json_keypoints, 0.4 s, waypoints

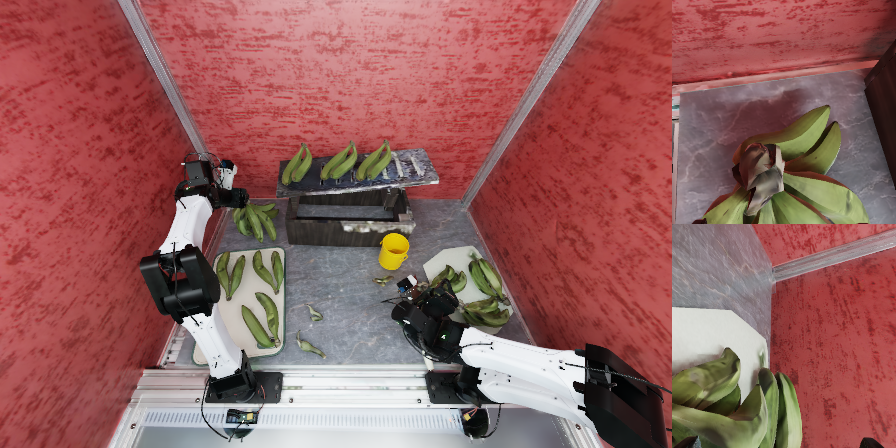R 241 -255 142, 86 -49 -16, -2 -35 94, 65. L 545 404 223, 74 -11 -67, -15 -99 0, 58. Camera -51 59 797, 63 -1 -77, 0 -100 1
{"right": {"points": [138.6, -196.5, 161.8, 242.3, -240.2, 102.2, 240.5, -270.3, 182.1]}, "left": {"points": [456.1, 416.9, 303.3, 538.7, 365.0, 223.2, 550.4, 442.4, 223.4]}}

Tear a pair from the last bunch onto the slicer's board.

{"right": {"points": [134.3, -191.0, 180.1, 241.3, -220.3, 117.4, 242.2, -257.2, 194.2]}, "left": {"points": [453.3, 428.0, 293.1, 534.0, 379.8, 209.0, 543.7, 456.7, 210.0]}}
